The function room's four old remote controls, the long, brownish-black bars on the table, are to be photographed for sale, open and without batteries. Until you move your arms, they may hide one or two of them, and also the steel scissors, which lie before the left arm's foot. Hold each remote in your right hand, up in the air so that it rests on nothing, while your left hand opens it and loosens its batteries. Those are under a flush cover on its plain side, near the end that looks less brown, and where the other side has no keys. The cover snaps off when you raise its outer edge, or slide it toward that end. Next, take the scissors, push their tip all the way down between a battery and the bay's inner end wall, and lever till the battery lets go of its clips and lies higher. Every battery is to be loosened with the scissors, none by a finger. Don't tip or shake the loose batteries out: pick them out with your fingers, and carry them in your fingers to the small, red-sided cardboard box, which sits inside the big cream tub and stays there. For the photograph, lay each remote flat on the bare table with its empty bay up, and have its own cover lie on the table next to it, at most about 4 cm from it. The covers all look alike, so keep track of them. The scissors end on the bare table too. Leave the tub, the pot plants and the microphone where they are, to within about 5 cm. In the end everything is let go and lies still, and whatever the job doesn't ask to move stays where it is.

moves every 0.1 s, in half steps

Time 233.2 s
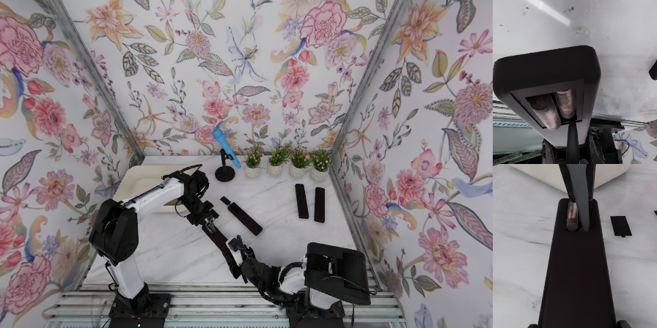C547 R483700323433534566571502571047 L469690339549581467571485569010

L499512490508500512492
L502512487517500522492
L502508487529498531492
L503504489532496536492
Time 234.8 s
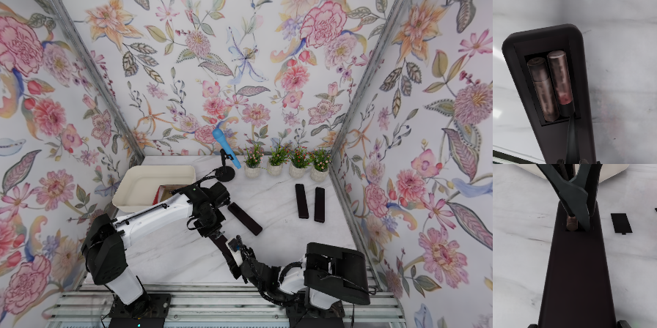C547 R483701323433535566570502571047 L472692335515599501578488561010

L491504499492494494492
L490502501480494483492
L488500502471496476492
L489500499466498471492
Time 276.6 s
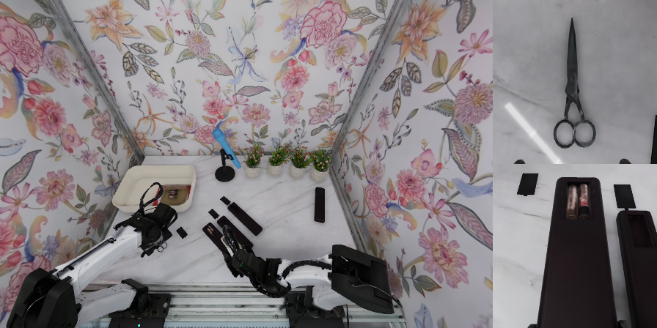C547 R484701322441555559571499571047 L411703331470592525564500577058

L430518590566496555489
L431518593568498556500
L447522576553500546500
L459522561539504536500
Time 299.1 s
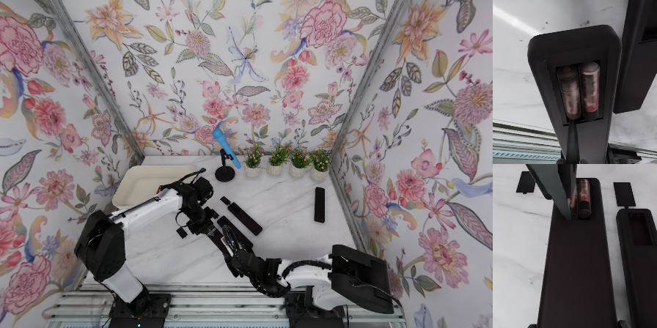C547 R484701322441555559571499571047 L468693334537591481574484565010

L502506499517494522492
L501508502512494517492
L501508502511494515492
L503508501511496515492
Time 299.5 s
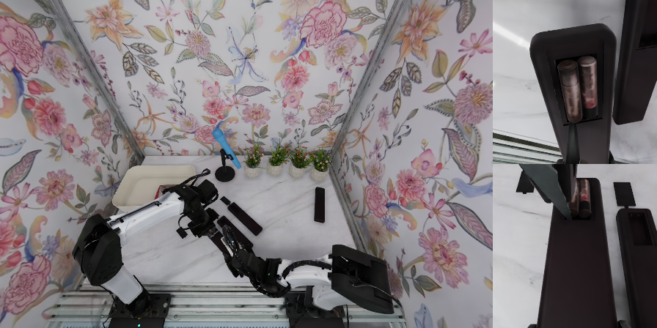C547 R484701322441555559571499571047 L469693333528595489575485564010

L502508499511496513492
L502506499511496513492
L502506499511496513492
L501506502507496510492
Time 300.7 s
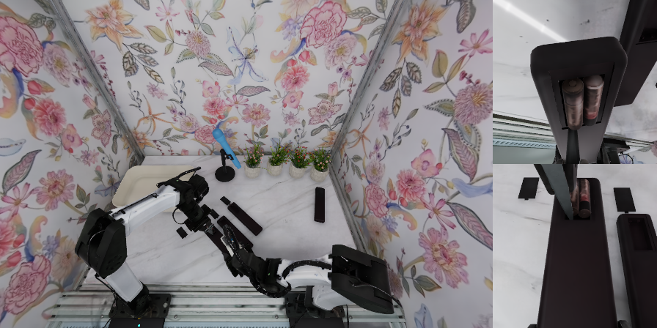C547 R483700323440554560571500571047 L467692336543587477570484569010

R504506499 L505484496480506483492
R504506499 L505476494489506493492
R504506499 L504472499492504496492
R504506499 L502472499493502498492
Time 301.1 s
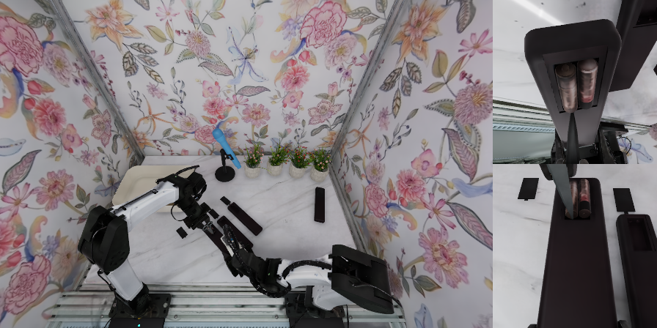C547 R483700323440554560571500571047 L467688335548583471571483568010

R504506499 L499472498491500499492
R504506499 L487478492494500500492
R504506499 L476480483
R503506497 L477486486
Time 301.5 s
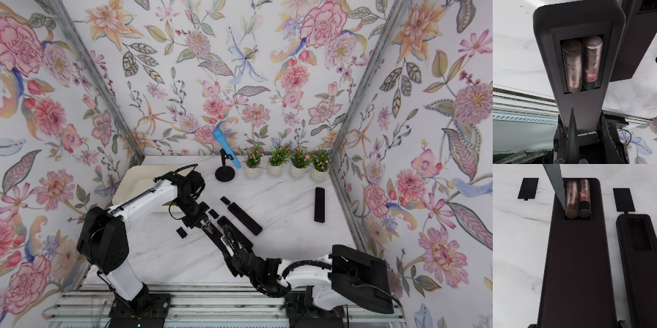C547 R483700323440554560571500571047 L466685334548582469571484569010

R501506497 L484488488
R502504499 L491496492
L492502496
L495502497
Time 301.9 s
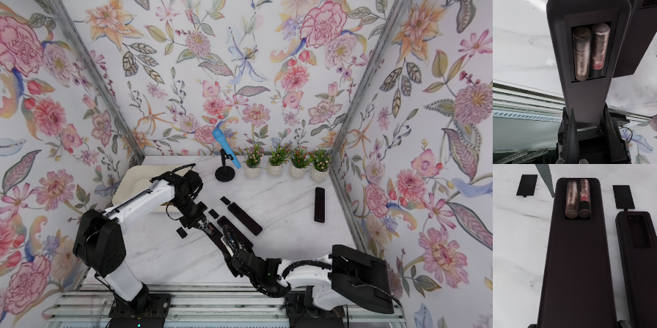C547 R484701323441555560571500571047 L465684333549582469571483568010

L495502497
L495502497
L496502499
hold
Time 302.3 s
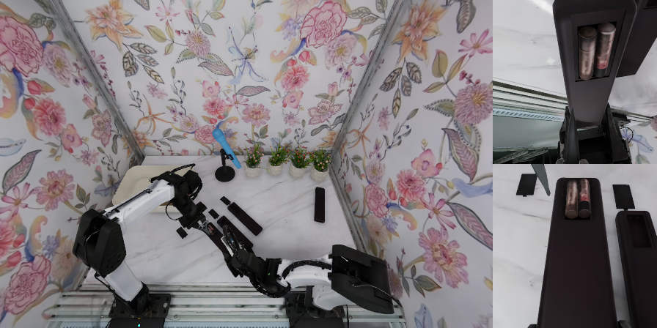C547 R484701323441555560571499571047 L464684333548582469571484569010

hold
hold
hold
L470494491505500509492
L440488481511498515492
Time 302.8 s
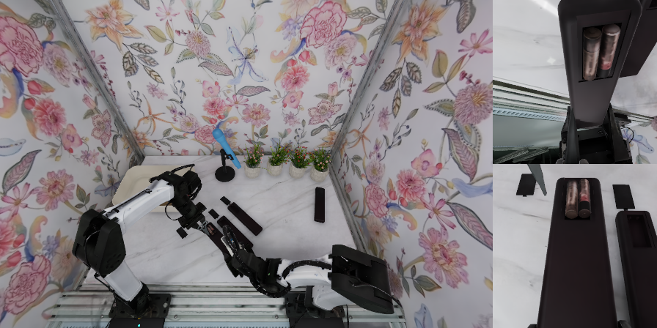C547 R484701323441555560571499571047 L463684332548582468571485569010

L392496499535494543492
L362504521556490570492
L344516543570488589492
L333526562578482599492
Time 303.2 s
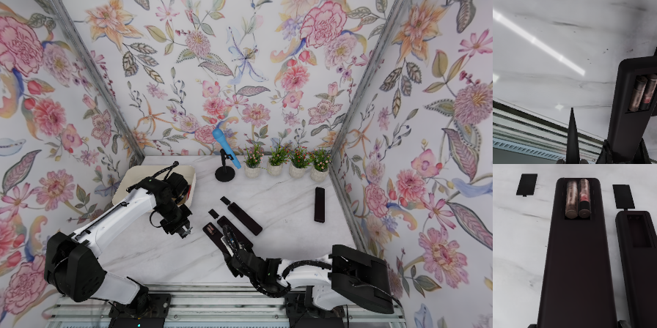C547 R484701323441555560571499571047 L444684331523597491572489568010

L332540572582478600492
L334544578586478599492
L345554581585478590492
L357558584585480582492
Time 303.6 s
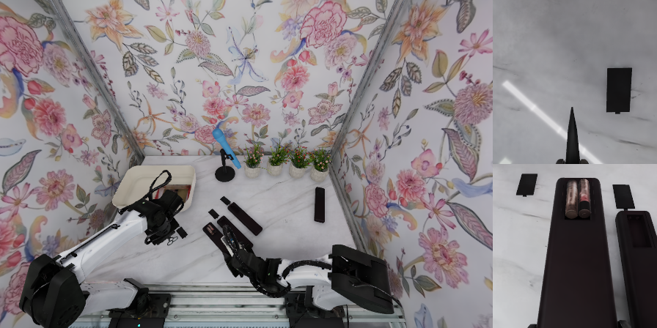C547 R484701323441555560571499571047 L423694334483597518571499571010

L368564580583482574492
L378564577581484569492
L399552570571488559492
L419540568562492550492
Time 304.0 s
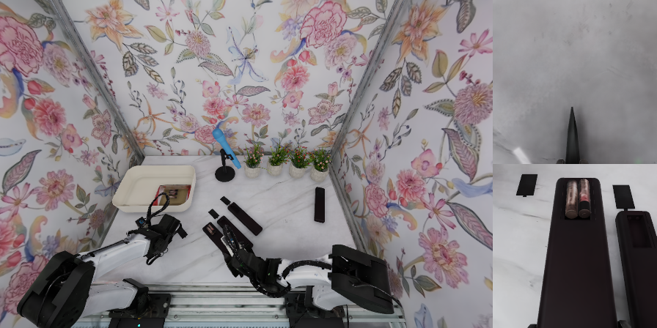C547 R484701323441555560571500571047 L401715334449577538566508574010

L454516567551496534492
L477504560540496521492
L496494545528498510492
L500492532520498504492
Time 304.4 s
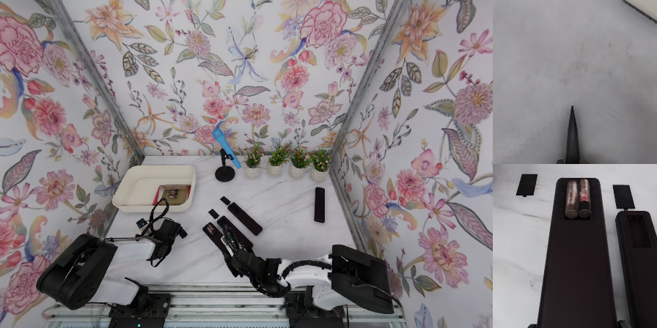C547 R484701323441555560571499571047 L397718340441565547565504576010

L497492518513498502492
L498492513509498503492
L497492511508498504492
L497492511508498504492
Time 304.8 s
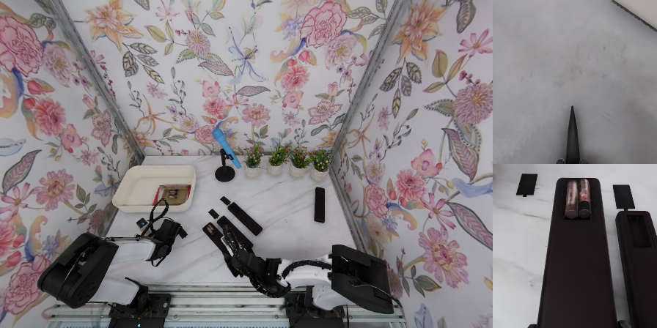C547 R484701323441555559571500571047 L397718341441565549565501576010

L497492509508498504492
L495492506506498505492
L495494504504498505492
L494494502
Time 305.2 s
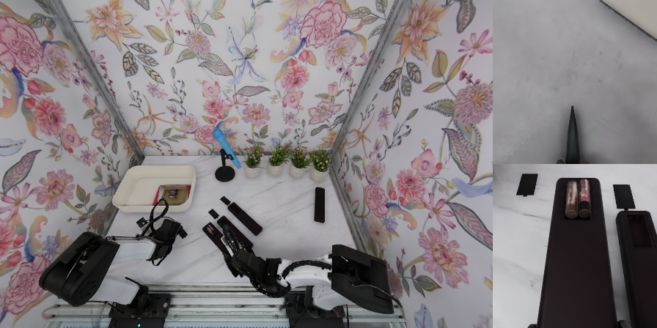C547 R484701323441555559571500571047 L397718342441563550565500576010

L496496501
L498496501
hold
hold
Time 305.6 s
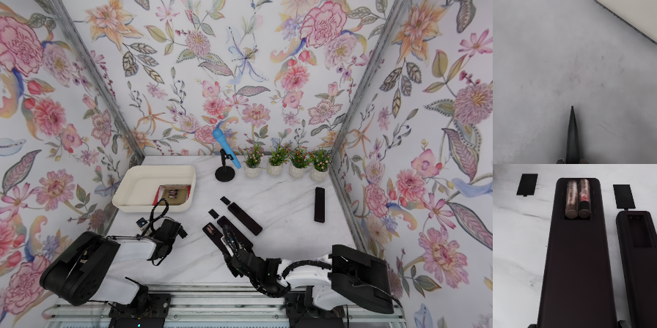C547 R484701323441555559571500571047 L397718342439562550564501577010

hold
hold
L501502496496502501540
L499504490494502502540
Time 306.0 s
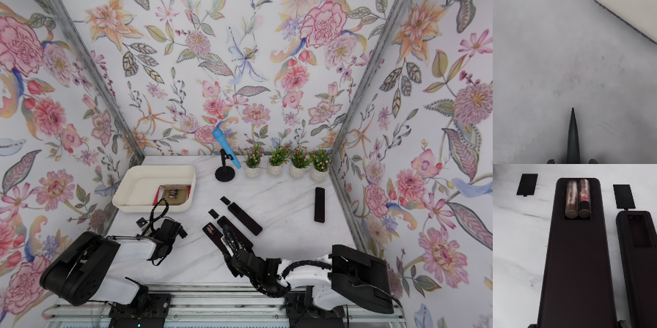C547 R484701323441555559571500571047 L397718342439562550564501577034

L503470491492504501538
L508434491491506499511
L539410498482526495505
L571410498468546493500
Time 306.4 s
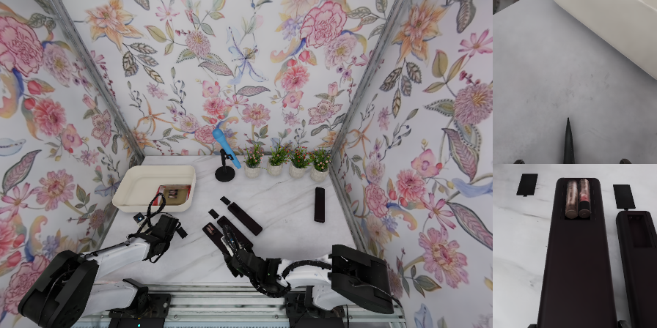C547 R484701323441555559571500571047 L399706344443562554568500573058

L596432484448566494500
L605450473436574495500
L612462469431582495500
L620466468431586495500
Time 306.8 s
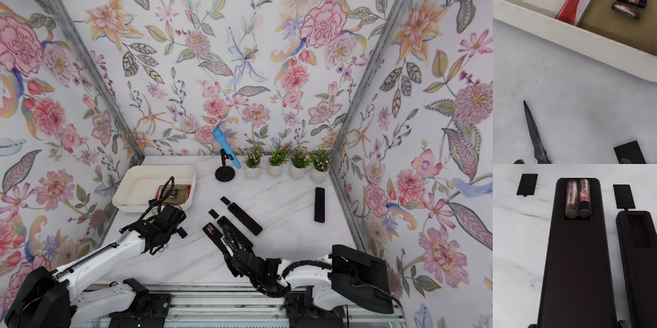C547 R484701323441555559571500571047 L416694345464575555590512543058

L624480467429590495500
L628490468429592495500
L628504468429594493500
L628508468430594491500
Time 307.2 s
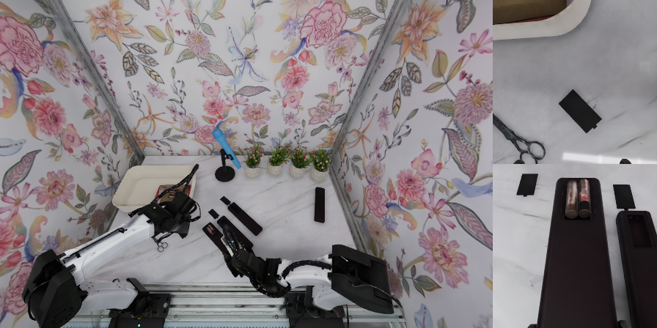C547 R484701323441555559571500571047 L434691344484590540598519495058

L630510467432594490500
L632508466433594488500
L633506464434594485500
L633504462433594486500
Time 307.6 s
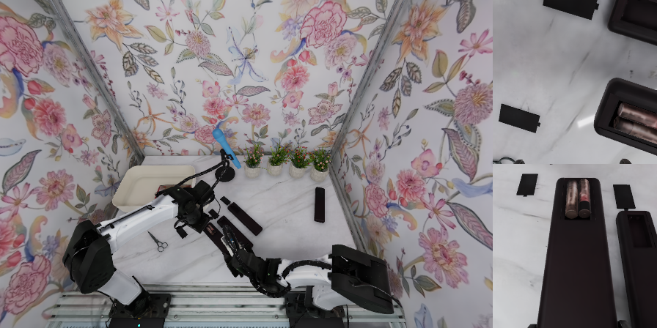C547 R484701323441555559571500571047 L454693345498599515585509449058

L591502463450568487500
L549498461465540488500
L514494460476518491500
L507490470485508492500
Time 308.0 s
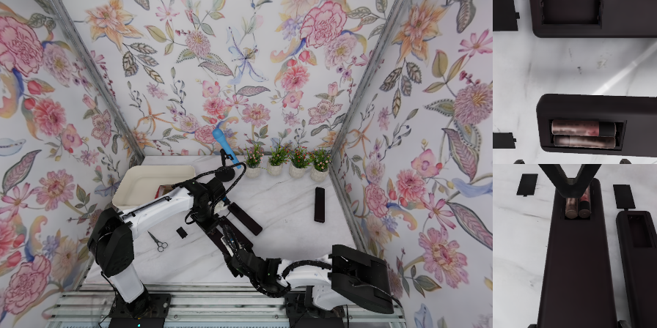C547 R484701323441555559571500571047 L462694342501600500572500430058

L510490480489504491500
L512490484491502490500
L511490488493500492500
L509490495496500495500
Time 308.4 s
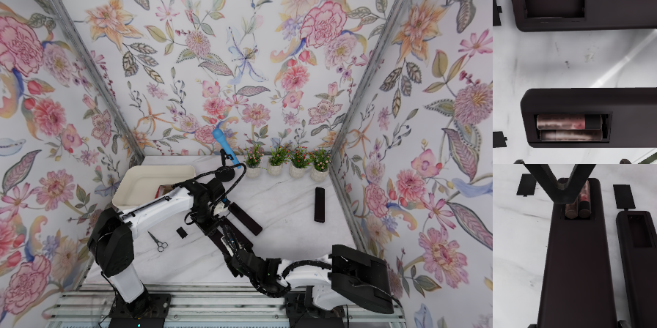C547 R484701323441555559571500571047 L463694340503600496570495429058

L506492498
L503496501
hold
hold
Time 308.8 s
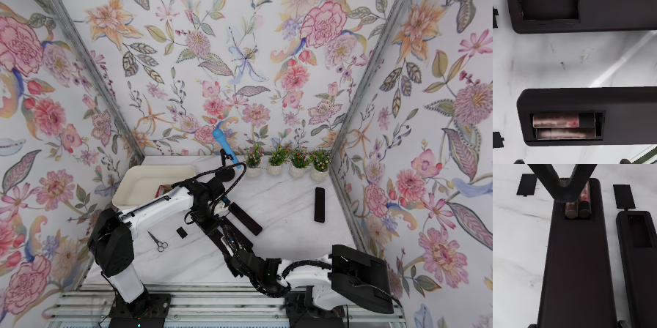C547 R484701323441555559571500571047 L463693339505600495570494429058

hold
L501514508
L503526516
L503534516
L502542514
L500546506
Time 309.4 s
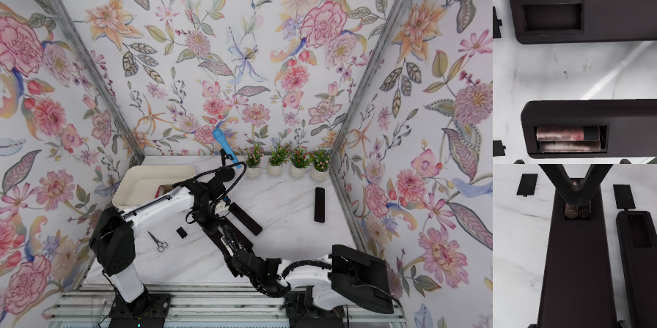C547 R484701323441555559571500571047 L464695341506600497570494429058

L497546503
L496538501
L497530503
L496526501
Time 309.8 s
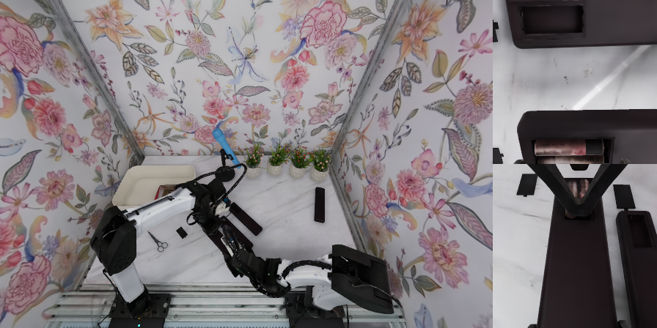C547 R484701323441555559571500571047 L464697342506600497570494429058

L496524499
L495524497
L493524498
L495520497
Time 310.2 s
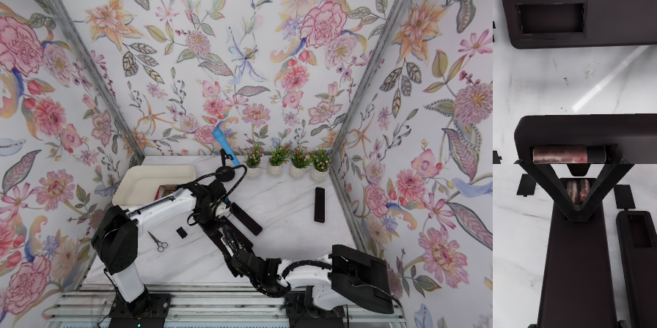C547 R484701323441555559571500571047 L464699341505600496570494429058

L496512501
L499504503
hold
hold
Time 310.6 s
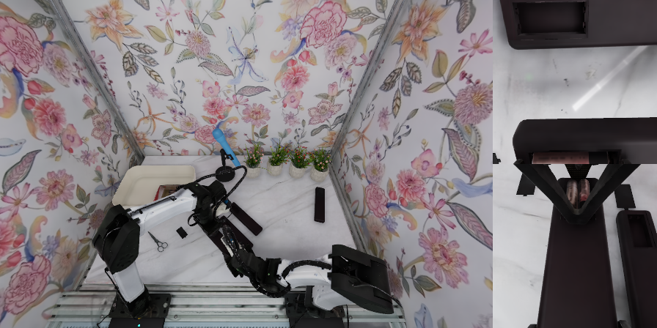C547 R484701323441555559571500571047 L464700341505600496570494429058

hold
L498502501500498500495
L498502501500498500495
L497502499500498500490
L499500498500498500490
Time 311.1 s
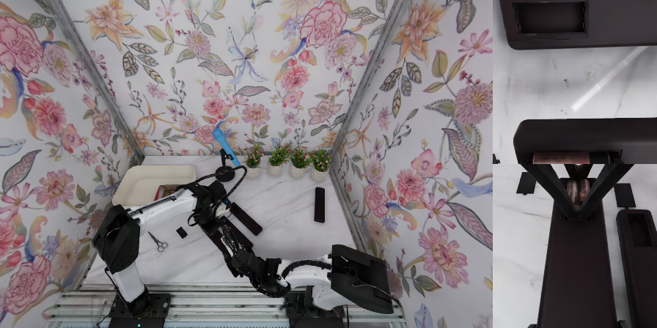C547 R484701322441555559571499571047 L464700341505600496570493429051

L499500498500498500490
L500498500500500500490
L500498500500500500490
L500496500500500500495
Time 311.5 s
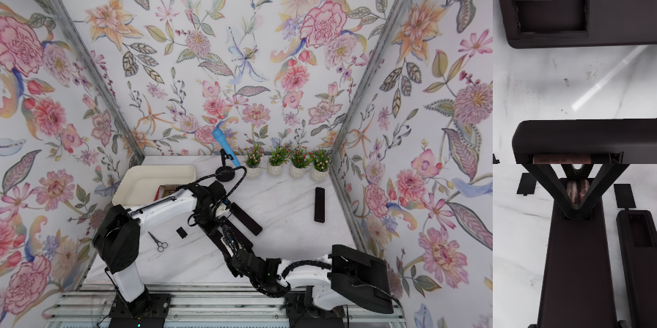C547 R484701322441555559571500571047 L464701341505600495571493429044

L500496500500500500495
L500484500500500500495
L500470500500500500505
L501438502
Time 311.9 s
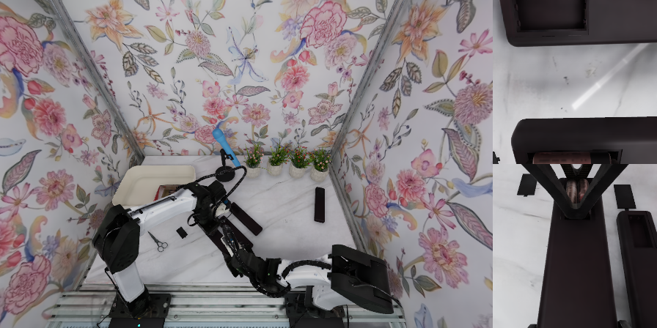C547 R483701323441555559571500571047 L464699341504600495571493429044

L501412502
L467414529506486498500
L430432550510474499500
L391458574513460500500
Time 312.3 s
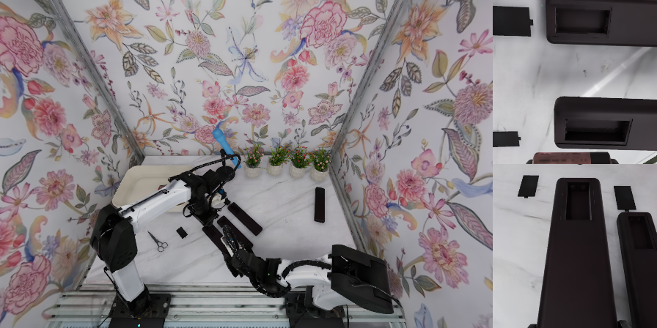C547 R483701323441554559571500571047 L458690348505600497577494437044

L384468590520456498500
L386474597524456497500
L392478602528458495500
R469506489502500499490 L393480605530458495500
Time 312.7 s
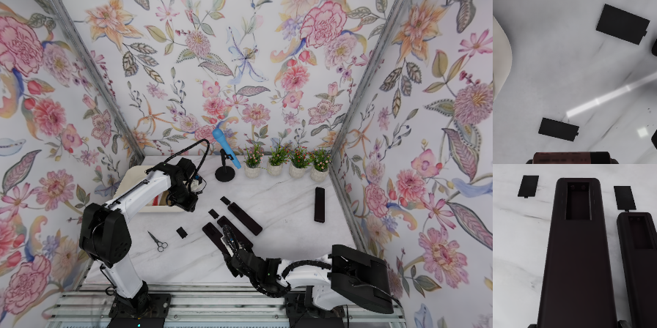C547 R483700323441554559571500571047 L437690362505600506591498460044

R434510477503500503490 L395482611530456497500
R406516469506502505490 L397486617530456497500
R399514467505504509490 L397488623530454497500
R413518477506508511490 L398502621528456497500
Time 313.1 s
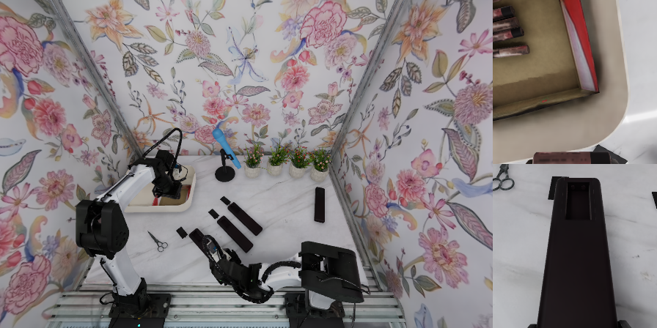C547 R469704317439554559568498573047 L418690377503598517599500484044

R426524484506508513490 L399512618528456497500
R458542492505508509490 L429548594525466498500
R483556499502508506490 L454578573521476500500
R497552503502506506490 L484596547517488501500
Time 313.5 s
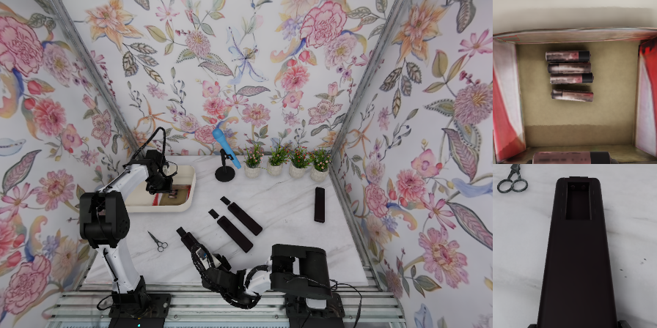C547 R461711315439551560570499572047 L406700388500597524600500501044

R501544502502506506490 L496606533513494500500
R504536501501504504490 L501582529513498500500
R508532499 L500556534515498501500
R510526499 L501522535517498501500
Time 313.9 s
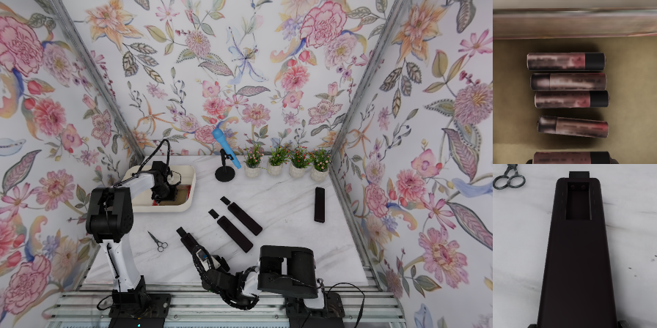C547 R459714316438549561570501571047 L406715388500597524600500502044

R514524498 L501502531515498501500
R516520497 L502496525511498501500
R516522497 L501496516507498502500
R518524496 L502498514
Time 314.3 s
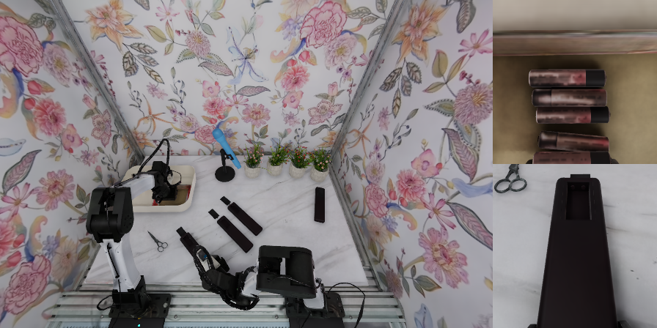C547 R459714316437548561571501571047 L406715390500596527600500503044

R518524496 L502498512
R518522496 L504498511
R512516498 L502498508
R506506500 L502498506
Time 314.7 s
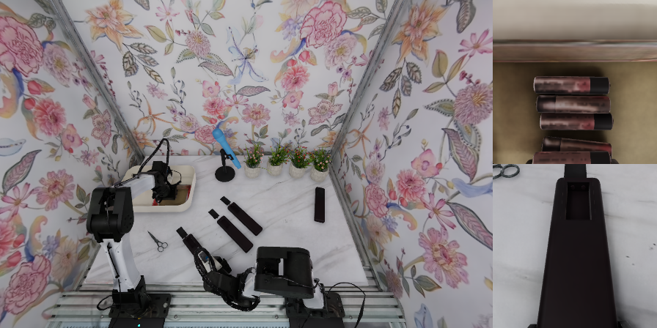C547 R461717316439550562571500570047 L405715391499596529600500504044

L501498504
hold
hold
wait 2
R500500500500500500514 L501498502502502499517
